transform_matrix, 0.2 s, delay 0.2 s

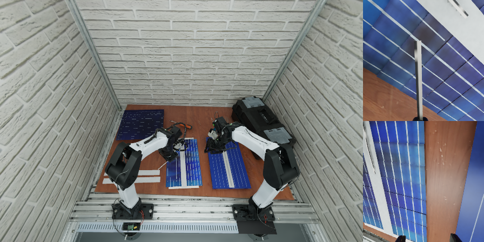R 288 -99 106, -4 41 -91, 4 -91 -41, 39. L 260 136 63, -1 0 -100, -71 -70 0, 3. Camera -122 63 878, 64 0 -77, 1 -100 0
right matrix: 0.998 0.037 -0.041 0.288 0.051 -0.910 0.412 -0.099 -0.022 -0.414 -0.910 0.106; gripper: 0.039
left matrix: 0.702 -0.712 -0.007 0.260 -0.712 -0.702 0.002 0.136 -0.006 0.004 -1.000 0.063; gripper: 0.003

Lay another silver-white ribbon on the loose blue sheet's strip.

right gripper: 0.040
left matrix: 0.997 -0.073 -0.011 0.220 -0.072 -0.997 0.006 0.069 -0.012 -0.005 -1.000 0.056; gripper: 0.000
